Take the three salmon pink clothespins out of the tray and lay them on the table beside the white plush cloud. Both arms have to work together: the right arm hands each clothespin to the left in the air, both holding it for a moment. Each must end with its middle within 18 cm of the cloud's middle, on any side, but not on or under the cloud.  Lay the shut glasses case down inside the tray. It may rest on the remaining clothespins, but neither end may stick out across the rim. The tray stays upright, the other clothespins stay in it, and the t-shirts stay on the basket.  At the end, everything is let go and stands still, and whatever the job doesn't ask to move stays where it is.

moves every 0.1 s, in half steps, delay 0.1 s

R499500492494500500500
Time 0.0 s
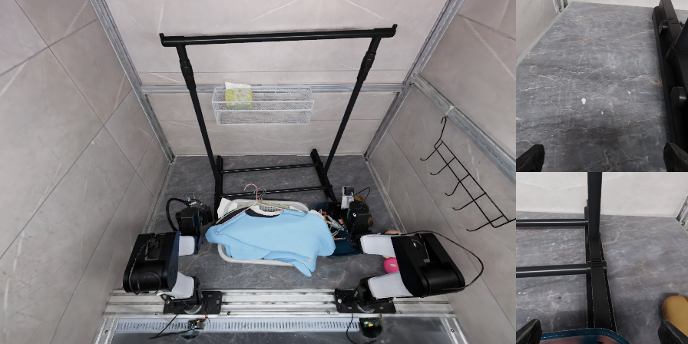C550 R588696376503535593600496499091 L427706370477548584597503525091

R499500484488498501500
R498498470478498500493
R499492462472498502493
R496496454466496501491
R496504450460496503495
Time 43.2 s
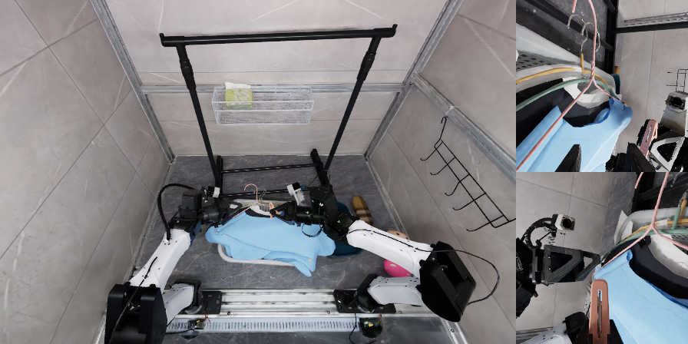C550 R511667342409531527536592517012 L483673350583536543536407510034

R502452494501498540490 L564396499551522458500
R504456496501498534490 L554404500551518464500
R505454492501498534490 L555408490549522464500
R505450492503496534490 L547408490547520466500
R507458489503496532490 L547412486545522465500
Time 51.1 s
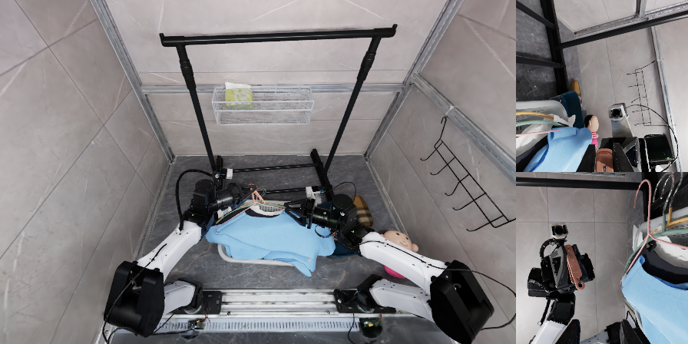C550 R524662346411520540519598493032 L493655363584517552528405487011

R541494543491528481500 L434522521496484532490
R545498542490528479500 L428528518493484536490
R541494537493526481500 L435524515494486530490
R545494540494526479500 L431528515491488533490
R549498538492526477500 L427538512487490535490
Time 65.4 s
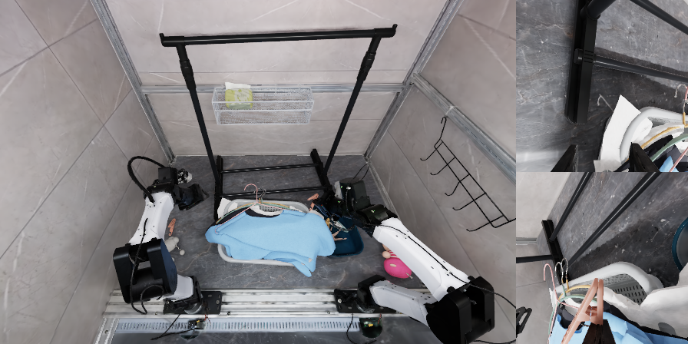C550 R551671357450563559560574470003 L444679368541576550581445518038

R442470497520482524498 L569448517531498466500
R440466495520480526498 L575440512531500464500
R438464493522478526498 L579436510531502460500
R444468492520480524498 L572442508527504464500
R443466488522478526498 L576438500527508462500
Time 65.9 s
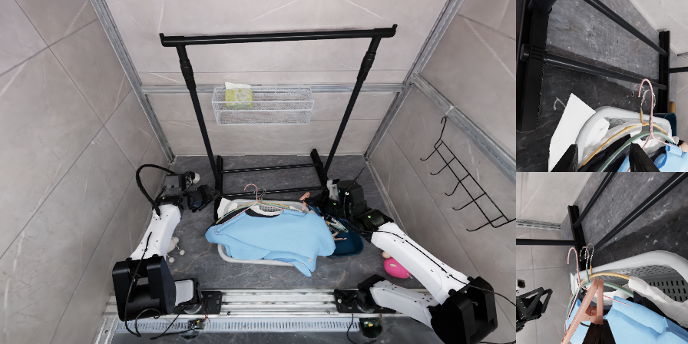C550 R541667355437551558553583484003 L459675366555561557568428512038

R441464485524478528498 L578432498527510458500
R447466486522480524498 L571440495525510464500
R445464484522478526498 L575434488523514462500
R443462482524476528498 L575430484523516458500
R449468482520478524498 L568436483521514464500
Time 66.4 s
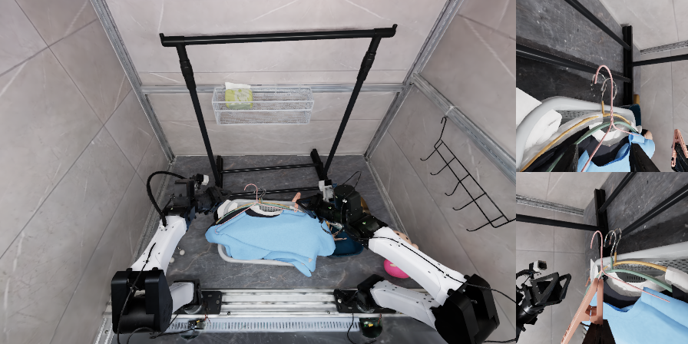C550 R533664352425538555544590499003 L471671364569544558551414505038

R448470478522476526498 L570434475519518461500
R446470476522474526498 L572428472521522460500
R452478478518476523498 L562436473519520465500
R450482474518474523498 L563436465517524465500
R450478468522474526498 L566430457517528463500
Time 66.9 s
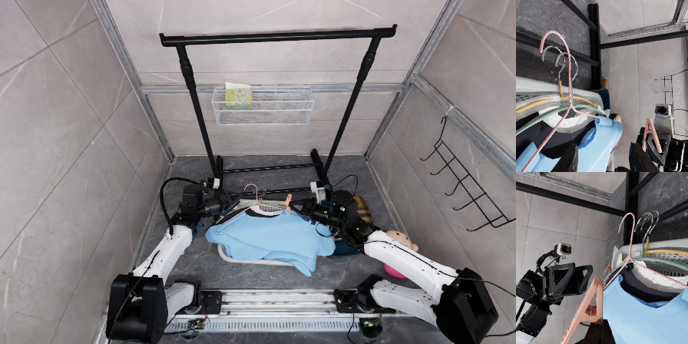C550 R525661348415524547533593512003 L483666358582528551533406499038

R456482471520476524498 L557436460517524467500
R458482469520476524498 L556438454517528467500
R462478471520476524498 L550438456516526469500
R462480467520476522498 L550440452514528471500
R472484474515482517498 L535448465514520479500
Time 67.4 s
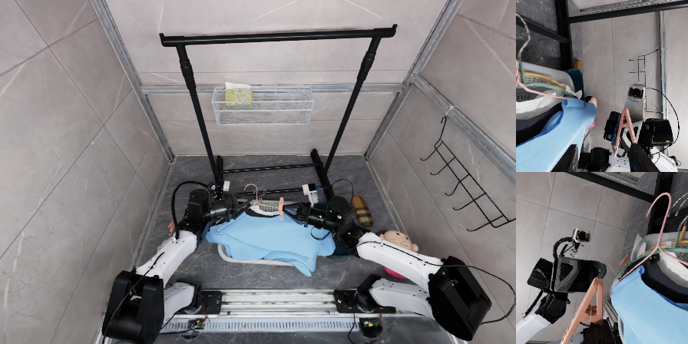C550 R518661343408512537521595524003 L493662350592512538515401495038

R473484480515484517498 L532456474514516481500
R475486484513486515498 L531464482513512483500
R475492486511486513498 L533472483511512485500
R477494484509488511498 L529472486511510487500
R481494486509490511498 L523468490513506487500
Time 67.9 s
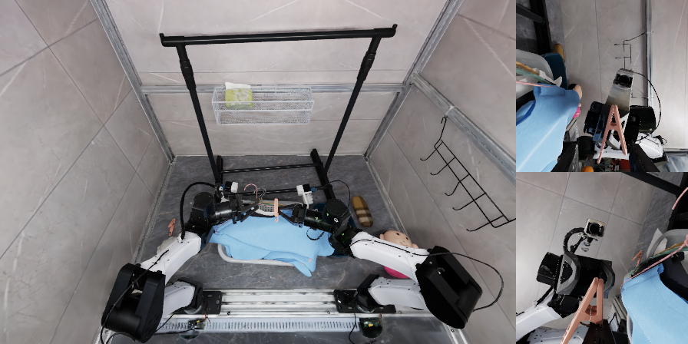C550 R514659341405504531514594530003 L499659347595505530507400494038

R481496486507490511498 L521470490513506489500
R483498489507490509498 L521474492511504489500
R483500487505490508498 L519476491511504489500
R485498487505492508498 L515478493511502491500
R489498489506492506498 L508478497511500493500
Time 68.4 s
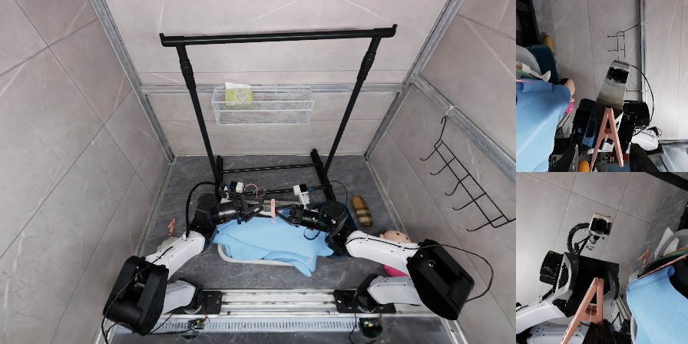C550 R511659340404500528510594533003 L503658346597501526503400493038

R493498489504494506498 L504478498511498493500
R497500492504496504498 L504480498510498495500
R497502492502496504498 L504480498508498495500
R496504494 L504482498508498495500
R496504494 L502484500508498495500
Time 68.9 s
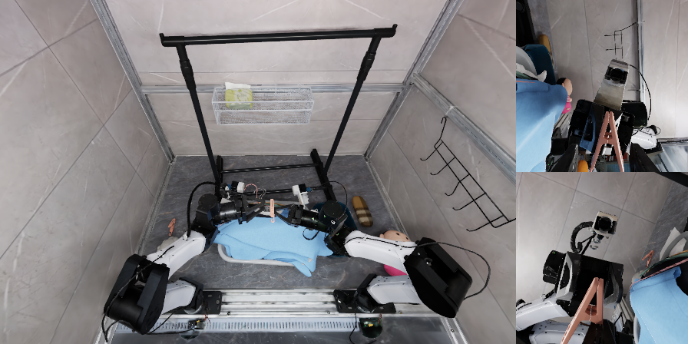C550 R511659340404498527508594534003 L503656345597499526501400491038

R496504494 L500488500506498496500
R498500496 L500494500
hold
hold
hold
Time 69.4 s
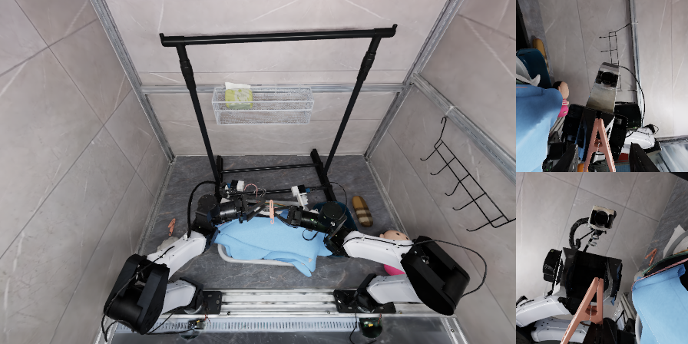C550 R510659339403497526506594535003 L503655345596496527500401488038

hold
L527502508502500502500
L557502518
L570500526506500502500
L546486530510496501500
L518474523514494497500
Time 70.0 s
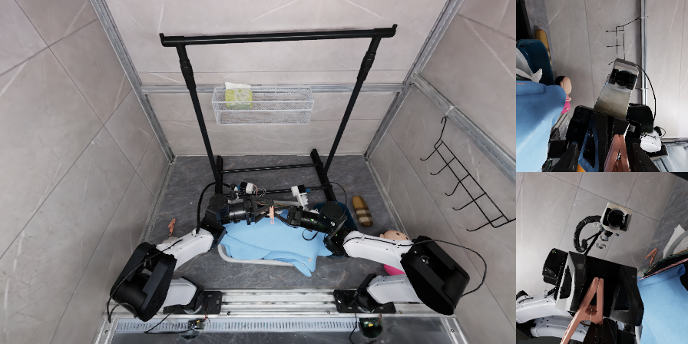C550 R510659339403497526506594535003 L513659346597500524502400492038

L503474516514494497500
L501476512512496497500
L501480512510498499462
L501480510510498499462
R500496500 L501488508508498501483
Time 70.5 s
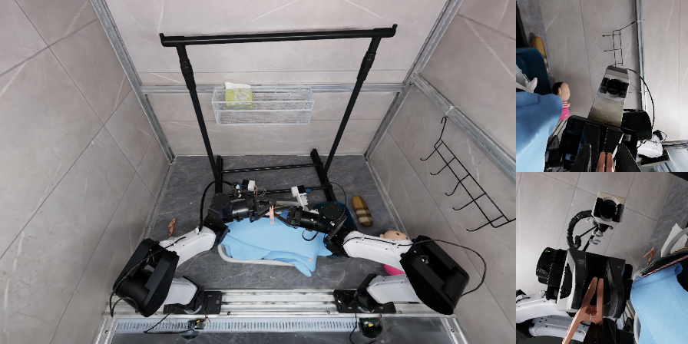C550 R510659339403498526507594534003 L513657347597498526501401488018

R500496498 L502488506506498500484
L500490506504498500484
L500492506
L500494504
R498502496 L500496504
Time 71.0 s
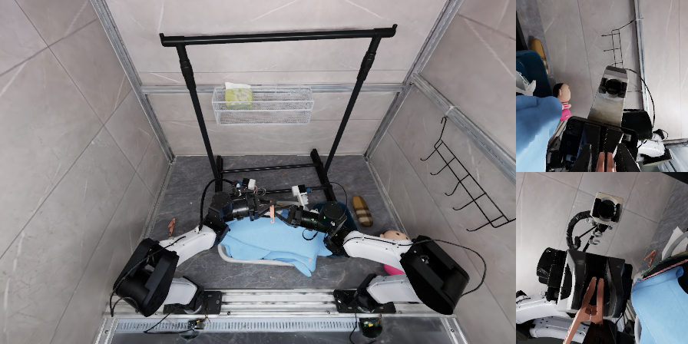C550 R511659340404497527506594535003 L513656348597498525501401486018

R498502496 L500496504
R498502496 L500496504
R498502496 L500496502
R500502496500498498521 L498496502
R502502496500498498521 L498496504
R529502492500500496515 L472500500500496500490
R559496495504506496500 L446510492500498504490
R572490508509514489500 L427512504501488514490
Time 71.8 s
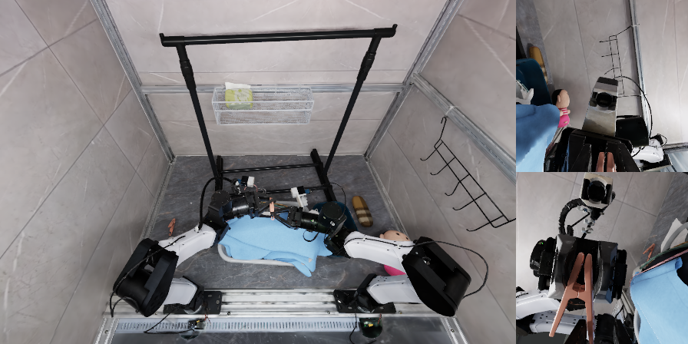C550 R513660337403499524508594533023 L510653351595496531501401483018

R570492526512522481500 L423520512502482524490
R544502526508518481500 L452530502498490524490
R540510531506520472500 L453540514496488528490
R541506541509524467500 L448540526496484532490
R554498548513528461500 L431538535497478538490
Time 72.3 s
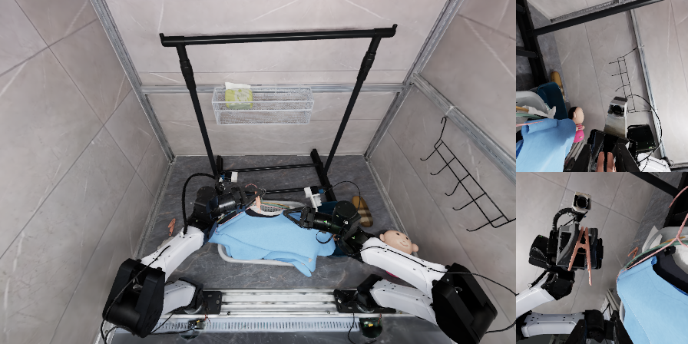C550 R522659338406510532522591536023 L497653357589505545516403480018

R564498551515530457500 L423534534499476540490
R551508542511524465500 L447534514496486532490
R555520536507522462500 L447546510491488533490
R561524535505522458500 L441552509489488535490
R556512532507520466500 L447542506492490529490
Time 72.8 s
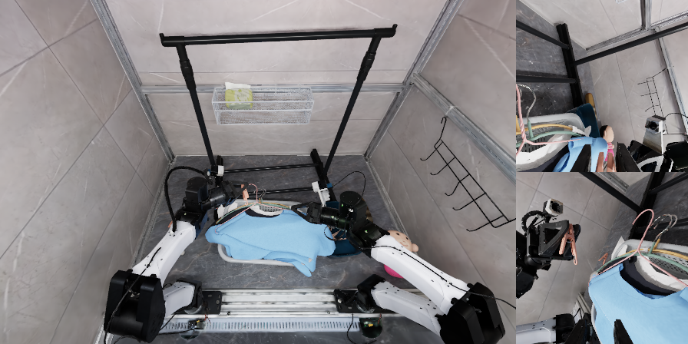C550 R531661343414529541545581537023 L484655365578521559538409482018

R560506531509518463500 L441542505492490531490
R564512527509516459500 L437546505489492535490
R558510527507514464500 L444542502490494529490
R564514523507512462500 L440546501487496533490
R569520517505510458500 L438560499483496535490
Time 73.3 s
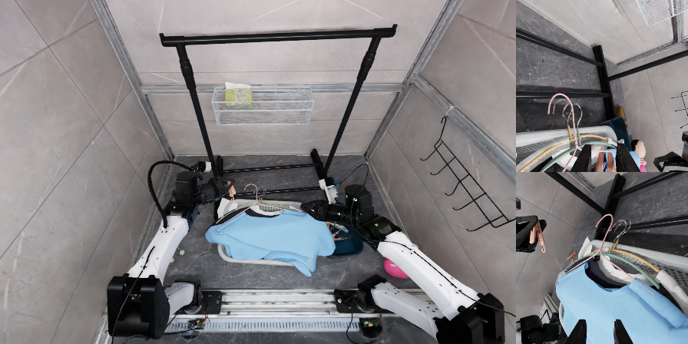C550 R540663346424545547563569536023 L472657370565535568557419487018

R563516517505510462500 L444558498484498531490
R565520515503508460500 L438560493482498531490
R569528511499504458500 L435562489479500532490
R567526513499504460500 L441556489480500529490
R568530507497502460500 L439558487478504530490
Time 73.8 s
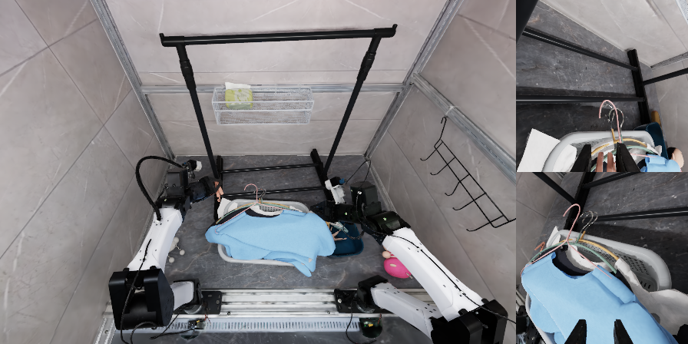C550 R551667347436561548577554534023 L457663374550551570574433496018

R570534501495498459500 L437562481476506530490
R568532501495498461500 L439560479476506526490
R570534497493496461500 L438564475474508526490
R571536491491492461500 L438566469472510526490
R569534491489492463500 L440562471472510524490
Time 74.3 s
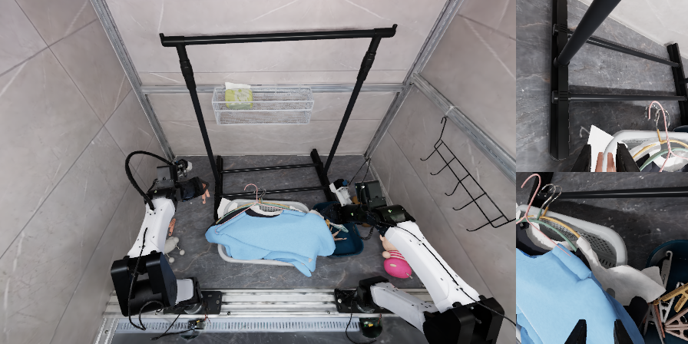C550 R562673345449575542585539535023 L442670374537566565586449503018

R569538487487488465500 L441564465470512524490
R568540483485486465500 L441566461468514522490
R568540481484484469500 L443564461468516520490
R566540477484482471500 L443568455467518515490
R566542473482480473500 L446570452465520513490
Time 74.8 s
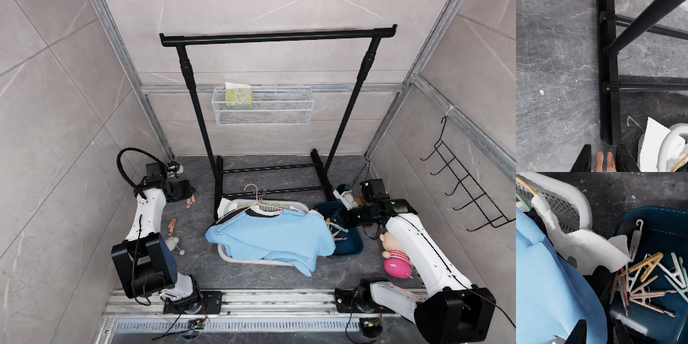C550 R573681341459587529588528539023 L427678373526580554594466506018

R562542473482480473500 L452568450465520511490
R558552470480478474500 L458574451465520511490
R554560470480476476500 L466580449465520509490
R552566470480478476500 L470582450467518509490
R540558471481484481500 L483566457474514504490
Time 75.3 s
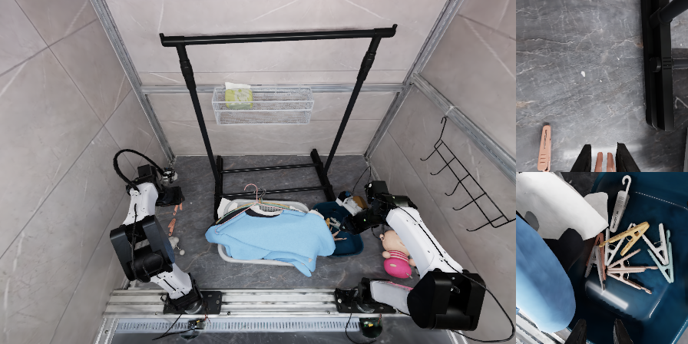C550 R581690337467593515585522548023 L414690369518591538598480502018

R530556478485490483500 L495560463480510502490
R523552486491494483500 L507558466482508501490
R521554490491496485500 L510562469484504501490
R520550496495498486500 L515566467484504499490
R516542501497498488500 L516562469484502497490
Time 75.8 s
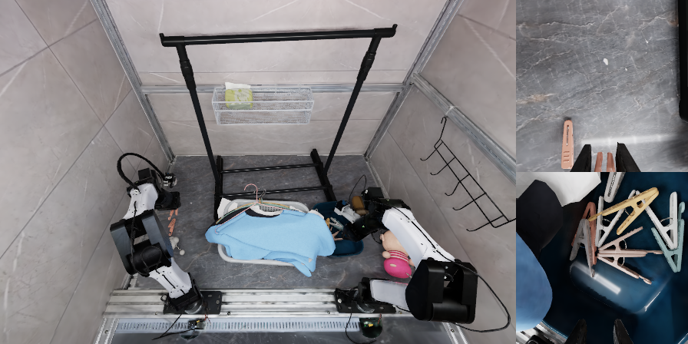C550 R584698333473596507583519552023 L410697367510594533599489501018

R514536501497500488500 L518554473486504495490
R514530501497500488500 L522550476487504493490
R514530501497500490500 L524550474487504493490
R514530499495502490500 L526550472487504491490
R514532497495502490500 L526550470487502491490
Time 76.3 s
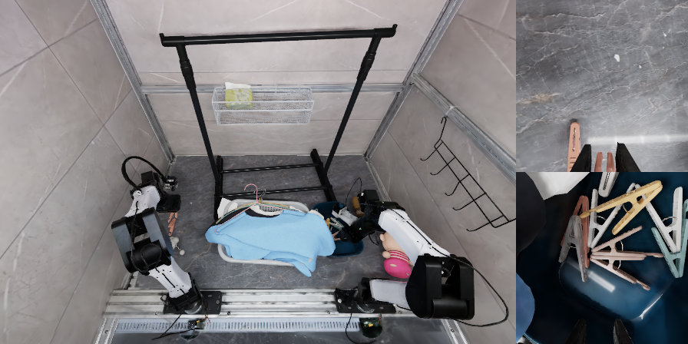C550 R584703333477597507583516554023 L409701367506595532600493500018

R512526497495502492500 L526544470487502489490
R512520497494504494500 L526540470487502489490
R512514497496504494500 L528534472487502487490
R512512495496504494500 L530534470487504487490
R512512495494504494500 L533534468487504487490
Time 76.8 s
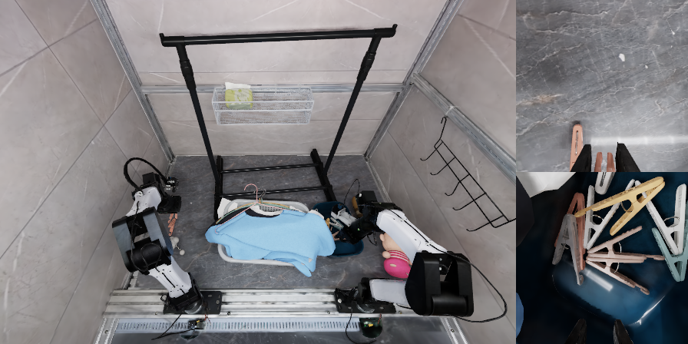C550 R584704334478597507583515554023 L408702367504595532600495501017

R512512495494504494500 L533534468487504485490
R510510495496504496500 L528528472487502487490
R506508496 L521516484493502489490
R504504496 L515506491497502492490
L510502495498500494490
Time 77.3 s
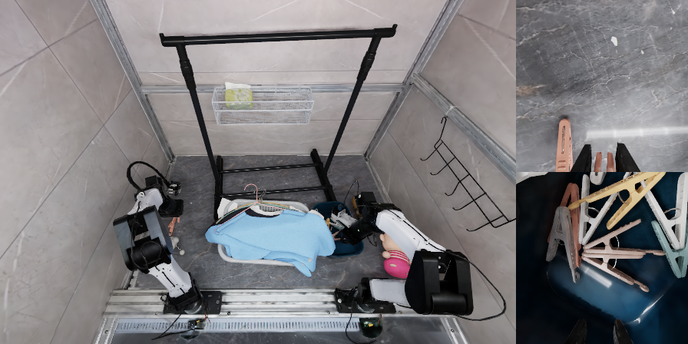C550 R586706333480598505583514554023 L411706364509596527600491500017

L506500496
hold
hold
hold
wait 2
R488524505496506504490 L496524500499498512490
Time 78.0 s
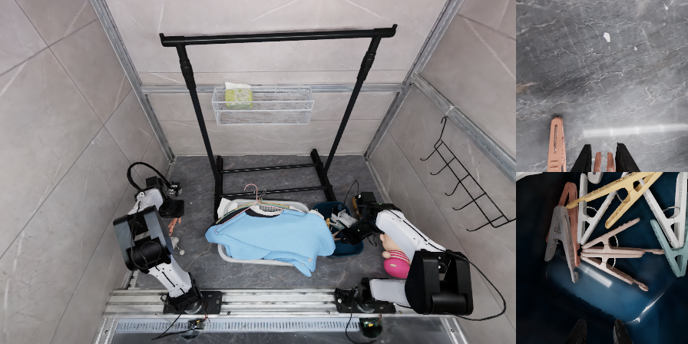C550 R586706333481598506584514553023 L412706363511596526599489500017

R477550508492510505490 L496548500498498524490
R475562508492510505494 L494556502498498524490
R475558510498506506500 L483548511502496520490
R479538516506504506500 L472530520507494517490
R482528519508502505500 L474522520507494513490
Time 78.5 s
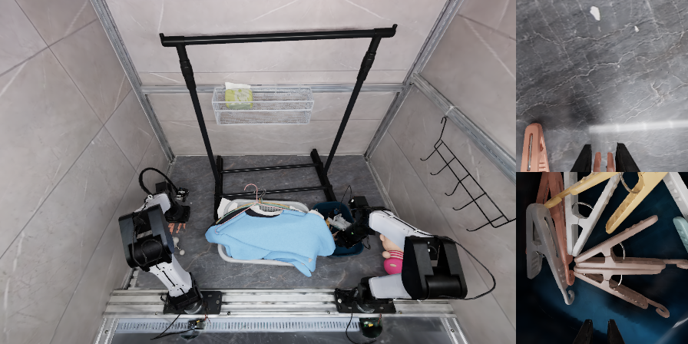C550 R584716332480598501586517548013 L415716361505597523600495497017

R485514517506500504500 L479512514505494510490
R487506513504500504500 L481504513505494508490
R468500502 L481502509504494506515
R449500490 L483500507504496506515
R455500488 L485500507502496506513
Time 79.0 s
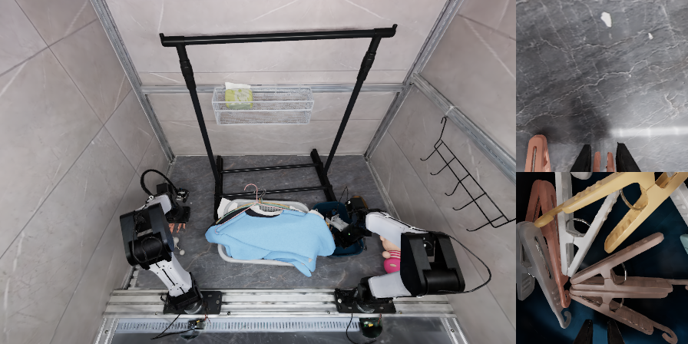C550 R580719333480598502586516549013 L414717362503597525600497498030

R474496496 L486502505502496506500
R490492505504506504500 L488488501502496504500
R494492506504504504500 L490472495
R489492517504502504500 L495450490
R482494527 L497426486
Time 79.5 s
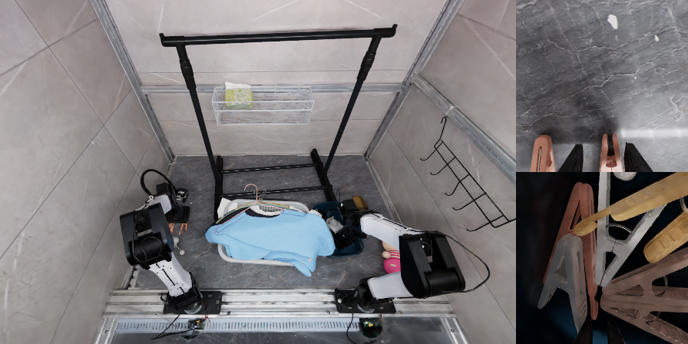C550 R577719332480598501586517548013 L413717362502597525600498499030

R475494538 L499402492504500496500
R470494548 L500392498507500492500
R475494540506498504500 L508396501505500486500
R484494529506500504500 L520404496502502480500
R489494517 L528406496502504476500
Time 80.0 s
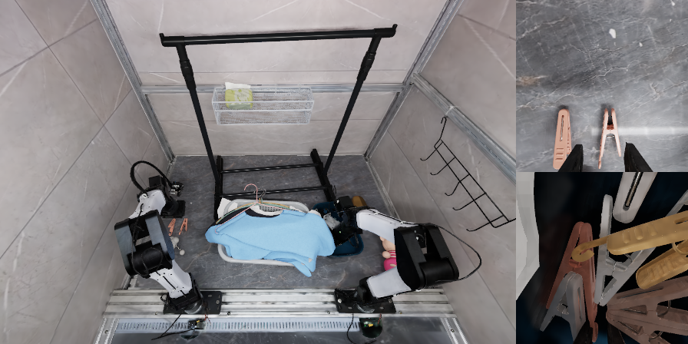C550 R575720336480598502587517547013 L412702362504597526600495501030

R489494513 L528404496502504474500
R489494513 L530402496504504474500
R489494511 L533402495504504474500
R491494511502498502487 L529430490502504480500
R493494510502498502487 L523454488501504484500
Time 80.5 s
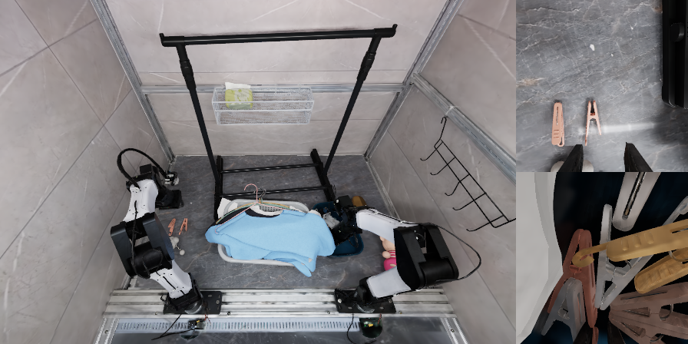C550 R574719337479598503586517547003 L415687364516595528599484500030

R498498506 L517474487499504490500
L511478491501504492500
L508478497504504494500
L506478500506504496500
L504480502506504498500
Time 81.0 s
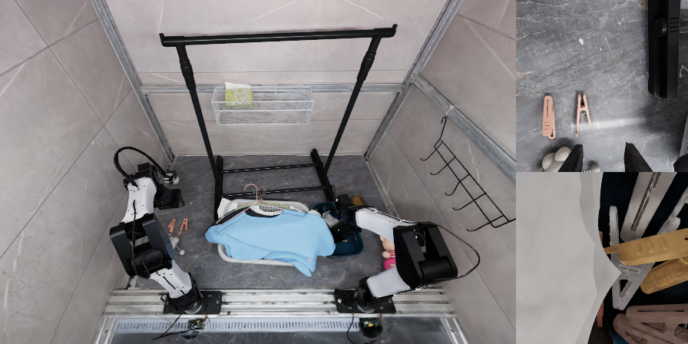C550 R573719338478598503586517548002 L417686362520595525598479500030

L502482502
R509496485 L502486502
R519494467 L500490500
R526494452 L500494500
R531494440
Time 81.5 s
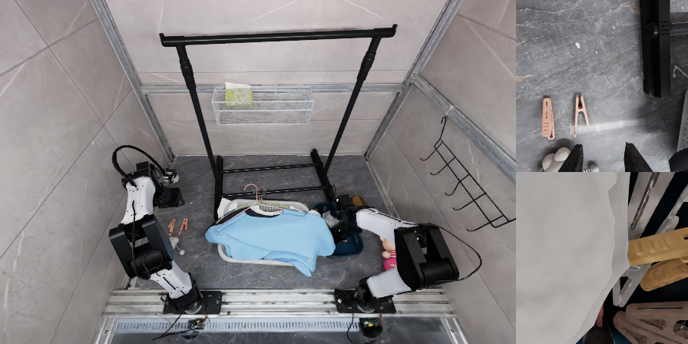C550 R574718337478597505586517548002 L417684362521594527598479498030

R532472450
R531448464494498500499
R536428479493498508499
R539416487493500513499
R539420485493500517499
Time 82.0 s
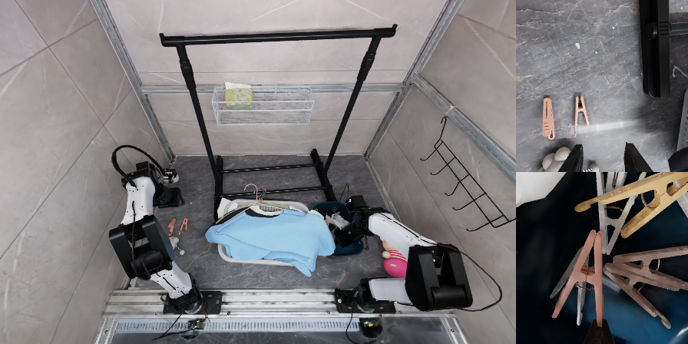C550 R582708335476597507587518545002 L417684362521594527598479498030

R524442474491496515499
R516454469491494517499
R512460471490494519499
R512460479492496519499
R509466483495498518499
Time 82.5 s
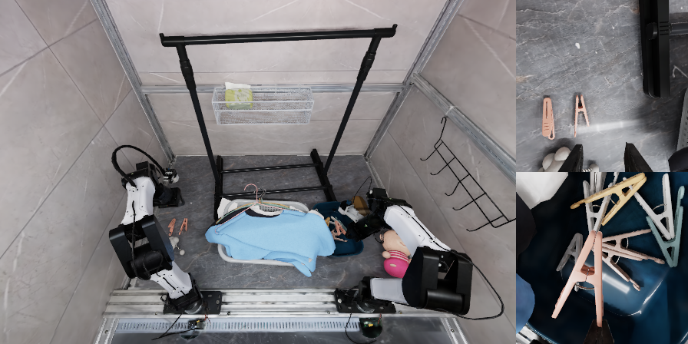C550 R588698335467594507586527543002 L417684362521594527598479498030

R504474480493496517499
R502480480493496515499
R501480482493498513499
R501480484493498513499
R501480484493498511499
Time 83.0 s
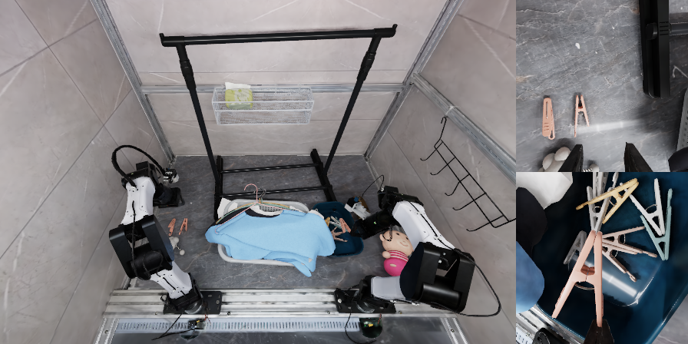C550 R590695334461592506584533543002 L417684362521594527598479498030

R501484486493498511499
R497488484495498510499
R495492484495498508499
R493494483496498506499
R493494485496500506499
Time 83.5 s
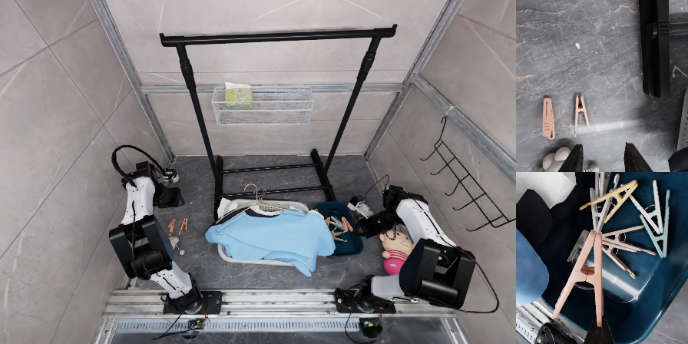C550 R591693334458591505583536543002 L417684362521594527598479498031

R493494485496500506499
R493496485496500504499
R495496488
R497496492
R498498496
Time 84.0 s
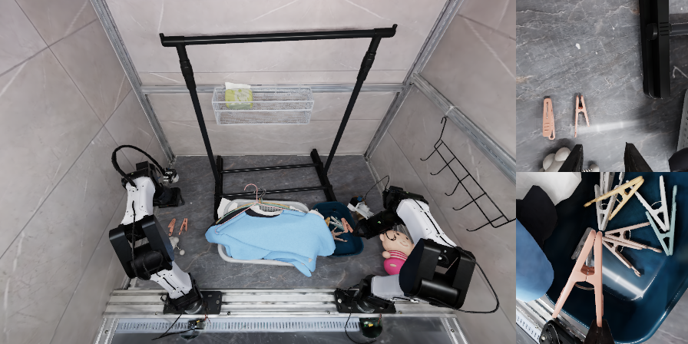C550 R591693333457590503582538542002 L417684362521594527598479498031

hold
hold
hold
R483482513508506499499 L516496505506494494508
R464466525514512497499 L533492513515490491508
R447452538520518498499 L551488518521486486505
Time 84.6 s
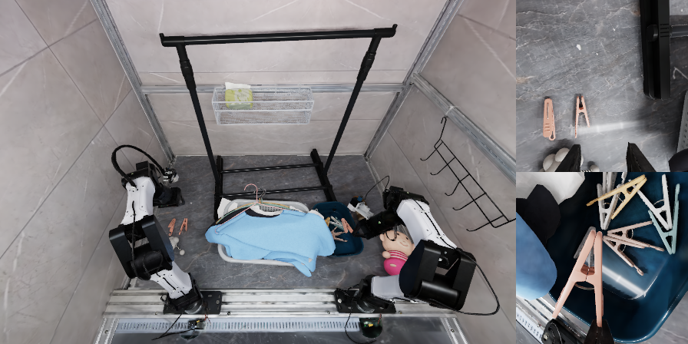C550 R589691333457590505583537542002 L417683363520593530598480500038

R436446549524522502499 L567486517524484478500
R437446557526528504499 L573486522526484474500
R458464551520524504499 L553492520520488477500
R456464551519524510499 L553492520518488475500
R448460554523526514499 L557488520520490473500
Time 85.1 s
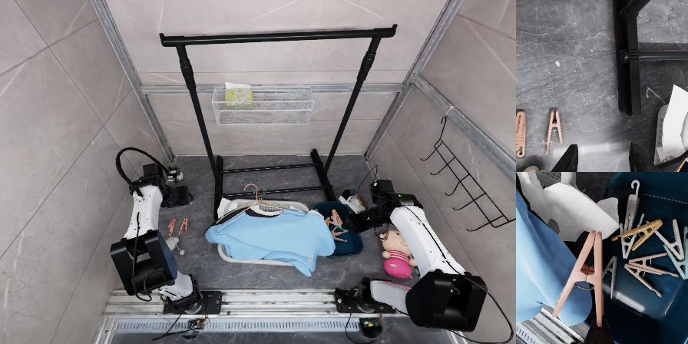C550 R578683337457589519586533538002 L427679366524586544596471504038

R431450557527524516499 L571488518523490468500
R448458548523520514499 L557488512518494473500
R446462548521520518499 L557482514518494471500
R440464549520520522499 L563480515518494469500
R426458548524518526499 L573484510519496465500
